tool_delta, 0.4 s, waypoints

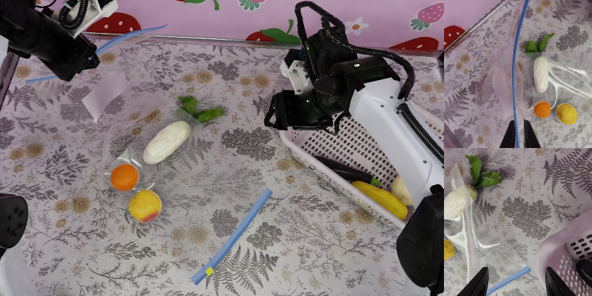R 131 683 431, -40 88 24, 91 35 23, 55. L -205 527 447, 31 87 39, 72 5 -69, 8. Camera 839, 2 88 48, 100 -2 0

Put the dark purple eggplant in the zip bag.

R452596446515492430499 L500500500500500500492
